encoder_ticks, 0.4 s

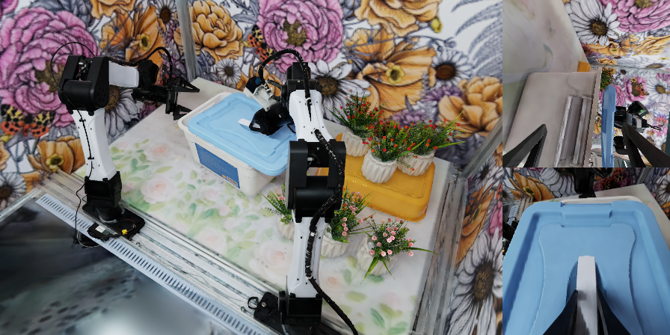R joints 29 111 106 -54 -39 -40, 354 18 229, 4 74 -67, 99 -12 -7, 23. L joints 23 109 71 -26 74 -30, 420 299 164, 46 -85 -23, 15 -18 97, 93. Camera -265 -341 810, 59 35 -73, 51 -86 0
2378,3311,3249,1433,1607,1588,23,2306,3288,2860,1749,2895,1711,93

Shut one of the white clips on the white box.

2403,3348,3281,1500,1639,1628,0,2307,3300,2831,1850,2919,1670,94
